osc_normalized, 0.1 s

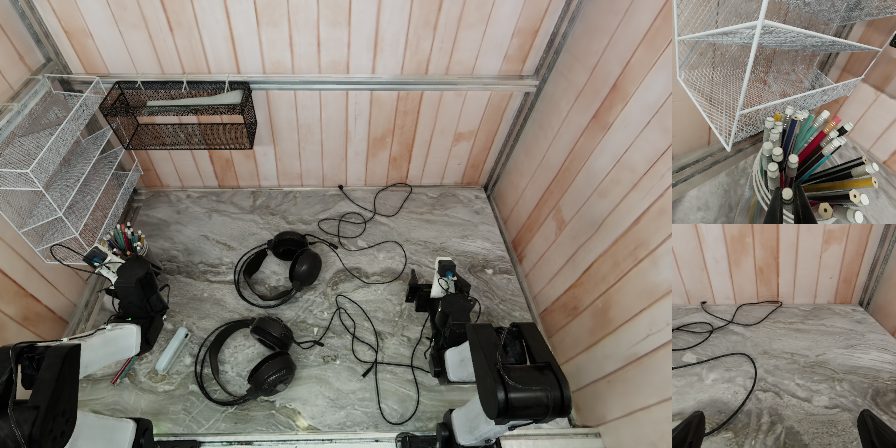R 361 -312 107, 98 -5 -20, -5 -100 1, 94. L 376 408 163, 75 63 -18, 65 -69 32, 7. Camera -115 -65 889, 63 -2 -78, -2 -100 1

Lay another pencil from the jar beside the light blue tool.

[0.000, 0.000, 0.000, 0.000, 0.000, 0.000, -1.00, -0.005, 0.003, 0.020, -0.003, 0.004, 0.000, 0.95]
